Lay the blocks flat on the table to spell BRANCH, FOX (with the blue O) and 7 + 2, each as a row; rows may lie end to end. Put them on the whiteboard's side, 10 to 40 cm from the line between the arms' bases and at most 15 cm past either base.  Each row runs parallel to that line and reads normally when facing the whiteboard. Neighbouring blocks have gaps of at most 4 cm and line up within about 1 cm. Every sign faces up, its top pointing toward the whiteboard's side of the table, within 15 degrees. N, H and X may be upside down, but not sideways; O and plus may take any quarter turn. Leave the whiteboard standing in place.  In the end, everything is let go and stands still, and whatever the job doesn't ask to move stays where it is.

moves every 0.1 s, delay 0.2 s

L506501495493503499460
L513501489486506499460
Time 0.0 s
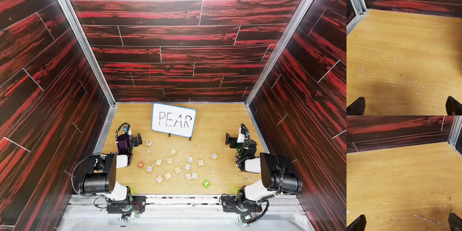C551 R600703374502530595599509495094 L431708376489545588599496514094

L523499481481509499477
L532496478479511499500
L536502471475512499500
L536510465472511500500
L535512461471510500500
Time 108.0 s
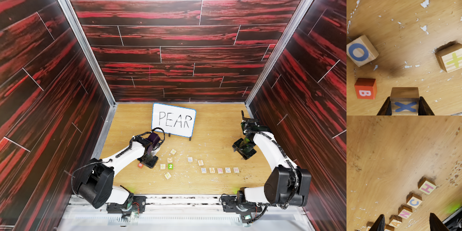C551 R595699335499600499554499416051 L466713326499600499587500451029

L506491518501530499490
L507493518501530499490
L506495519501530499490
L506496519501529499490
L506497520501529499490
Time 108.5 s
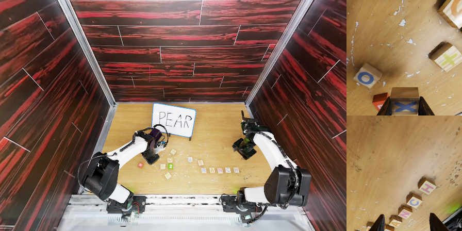C551 R595699335499600499554499416051 L468713333499600499562500422029

L508498520501530498490
L508499521502530498490
L508501520502530498490
L508502520502530498490
L507503518502530498490
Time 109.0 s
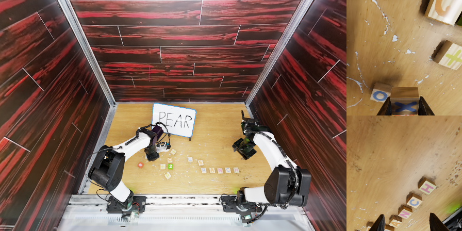C551 R595699335499600499554499416051 L469714337498600498535499406029

L506503515502529497490
L504505512503521497490
L504506510503513497490
L504508507502507498490
L502510503500504499490
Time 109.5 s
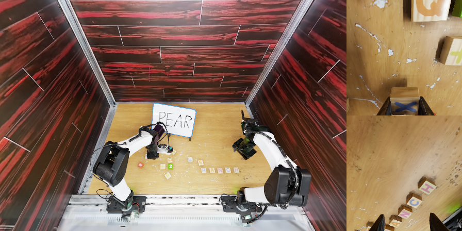C551 R595699335499600499554499416051 L470717342498600499504499400029

L501511502
L501510501
L501509501
L501507501
L501504502
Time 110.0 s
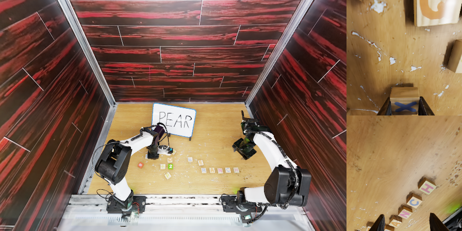C551 R595699335499600499554499416051 L471721342498600499501499400029

L501502502
hold
hold
hold
hold
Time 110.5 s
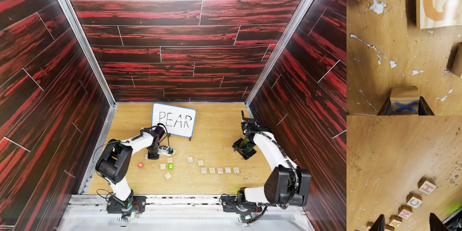C551 R595699335499600499554499416051 L471722342498600500501500400029

hold
hold
hold
hold
L502500500500500499514
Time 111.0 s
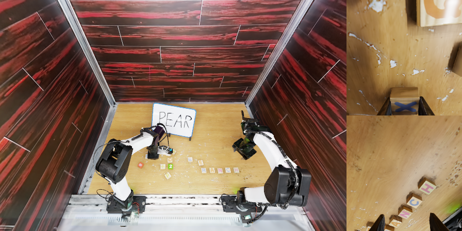C551 R595699335499600499554499416051 L470722342498600500500500400029

L502500500500500499513
L501500500500500499512
hold
hold
hold
L500485499500502500500
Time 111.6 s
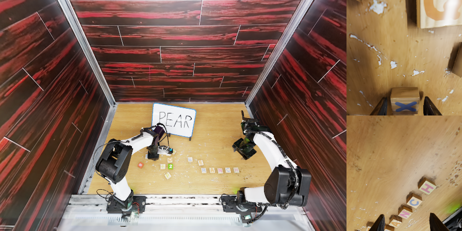C551 R595699335499600499554499416051 L471722343499600500500500400041

L500470499
L495464510500505500511
L491461523502508499511
L484471532502508499506
L480482533500509500500
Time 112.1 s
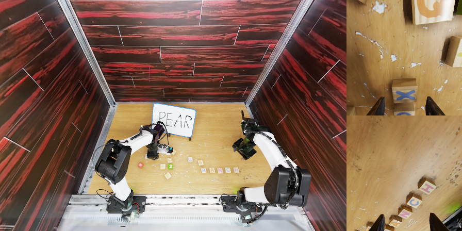C551 R595699335499600499554499416051 L470716346499600500497500400051

L480492531498509501500
L485496525498508501500
L489498521499508501500
L491499517499507500500
L492500516499506500500
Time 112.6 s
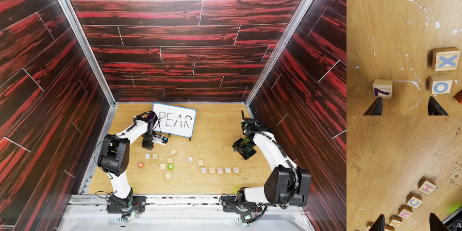C551 R595699335499600499554499416052 L463713358500600500491500400052

L493500514499505500500
L495499512500504500500
L497498510500504500500
L498498510
L497498511
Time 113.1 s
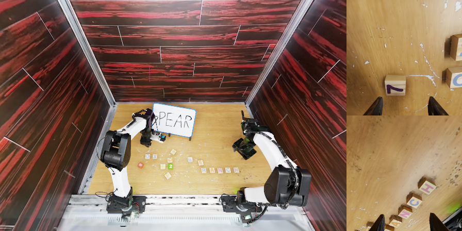C551 R595699335499600499554499416052 L460714363499600499486499401052

L497498510
L497498509500502500500
L499497506
L500496504
L500496502
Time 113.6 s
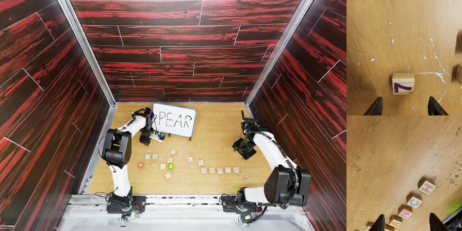C551 R595699335499600499554499416052 L458715367499600499483499401052

L501496502
L500496502
L500496502
L500496502
L500498501
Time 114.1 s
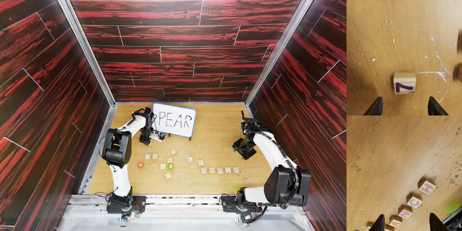C551 R595699335499600499554499416052 L458715367499600500482499402052

hold
hold
hold
hold
hold
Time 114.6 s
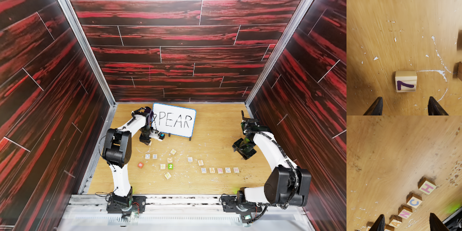C551 R595699335499600499554499416052 L458714367499600499482499402052

L500506500
L500512500500498500500
L500516499
L500518498
L500517497
L500515498
L500514499501497500500
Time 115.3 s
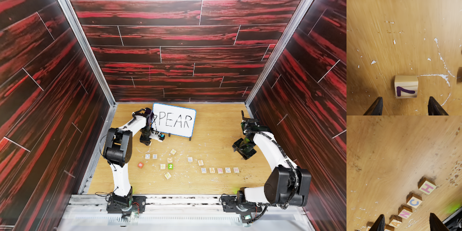C551 R595699335499600499554499416052 L458718367499600499482499402052

L500515498501497500500
L500514498501497500500
L500511498
L500508499
L499506499
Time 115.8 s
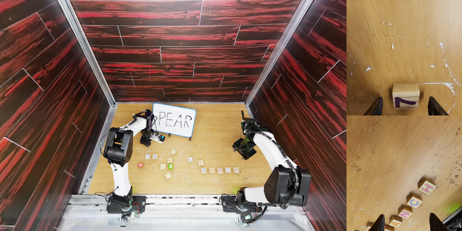C551 R595699335499600499554499416052 L458721367499600499483499401052

L499506498
L499506497
L499506496
L499505497
L500502499
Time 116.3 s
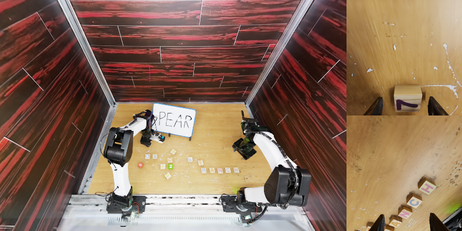C551 R595699335499600499554499416052 L458722367500600500484500401052

hold
hold
hold
hold
L500500499499500500460
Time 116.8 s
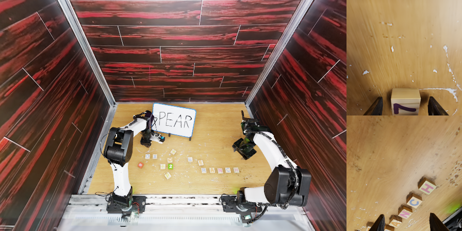C551 R595699335499600499554499416052 L458723367500600500485500401052

L500500499499500500460
L500500499499500500467
L500500499500500500473
L500500499500500500473
L500500499500500500473
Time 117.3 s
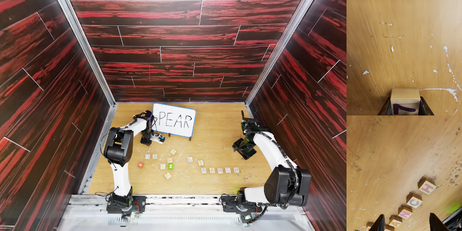C551 R595699335499600499554499416052 L458723367500600500485500401028

L500482500
L500464499500499500490
L503456492500497500490
L506454486502496500490
L509463471502496500490
L513473462502496500490
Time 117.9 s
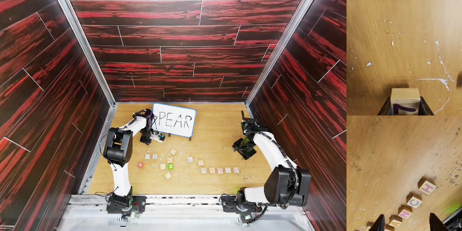C551 R595699335499600499554499416052 L458717366499600498487498401028

L515484454500496500490
L515491454500496500490
L515494457502495500490
L515495459503495499490
L511494476505496499490
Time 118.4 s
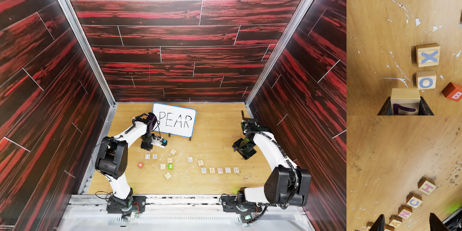C551 R595699335499600499554499416052 L463711350498600496491496400028

L511496479505495499490
L513499476505495499490
L515501467505496499490
L512498477505497498490
L510502485506495498490
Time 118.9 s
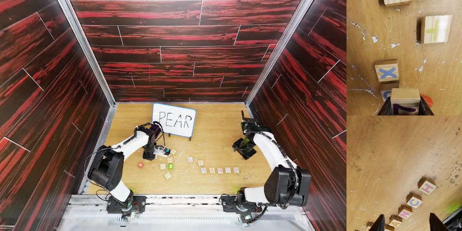C551 R595699335499600499554499416052 L467713335498600495495495400028

L509507491506495498490
L508510489505495498490
L507505495505497498490
L506503502506497498490
L506504506506498497490
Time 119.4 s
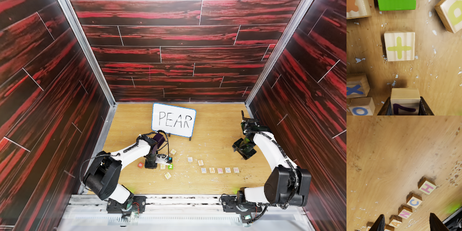C551 R595699335499600499554499416052 L469717325497600495498495400028

L504506506505500498490
L503506505505500498490
L504507505504501498490
L503508505504501499490
L503508505503501499490
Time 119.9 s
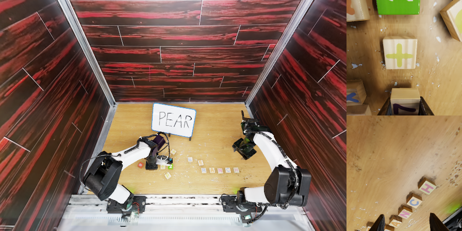C551 R595699335499600499554499416052 L470720325498600497501497400028

L503506504503501499490
L503503504503501499490
L502501504503501499490
L502500504503501500490
L502500503
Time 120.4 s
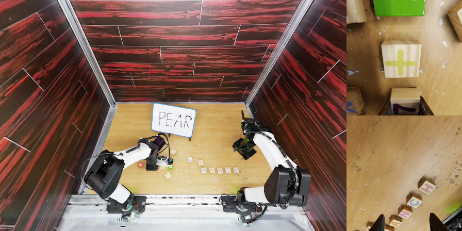C551 R595699335499600499554499416052 L470722326499600498501498400028

L501500502
L501500502
hold
L500499502
hold
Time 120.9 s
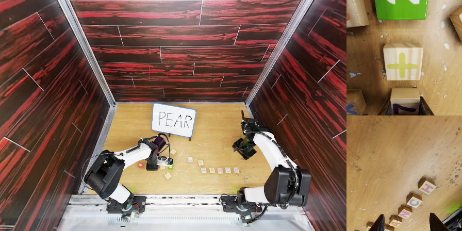C551 R595699335499600499554499416052 L471723326499600499500499400028

hold
hold
hold
L500499500500500499514
L500499500500500499514
L500499500500500499513
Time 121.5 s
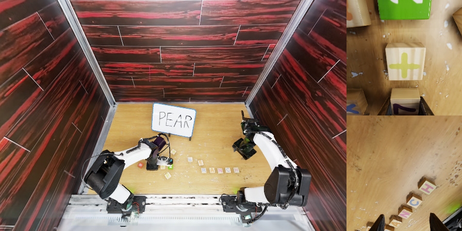C551 R595699335499600499554499416052 L471723327499600500500500400028

hold
hold
hold
L501484500500504499500
L501470499500507499500
L496467500500514500511
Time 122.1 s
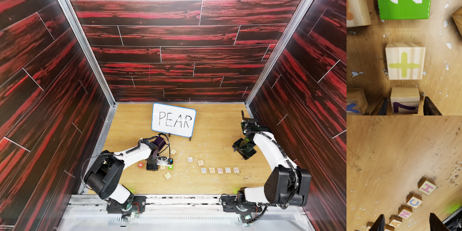C551 R595699335499600499554499416052 L471722326499600500500500400041

L491470502500519500511
L476482500498523501506
L465488499497525502500
L473491499497520501500
L476496497497521501500
